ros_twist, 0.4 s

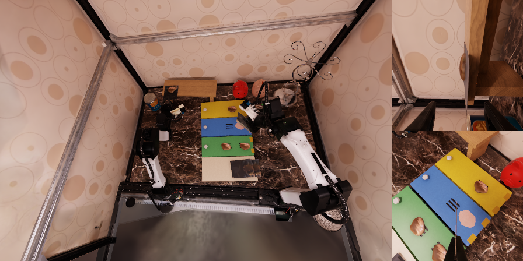R 358 -131 229, 45 49 -75, 73 -68 0, 2. L 548 322 130, 100 2 3, 3 1 -100, 58. Camera 0 0 962, 37 15 -92, 5 -99 -14

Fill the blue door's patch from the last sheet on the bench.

right_twist: {linear: {x: 0.000, y: 0.000, z: 0.000}, angular: {x: 0.00, y: 0.00, z: 0.00}}
right_gripper: {position: 0.000}
left_twist: {linear: {x: 0.032, y: 0.001, z: 0.003}, angular: {x: 0.01, y: 0.02, z: 0.00}}
left_gripper: {position: 0.055}
